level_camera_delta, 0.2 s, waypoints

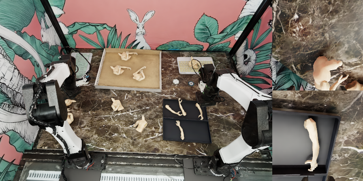R 342 743 384, 13 99 0, 99 -13 2, 21. L -362 746 458, -31 95 3, 65 24 -72, 50. Camera 831, -1 84 54, 100 1 0

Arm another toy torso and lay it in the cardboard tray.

R500500500500500500499 L495495480497496504501
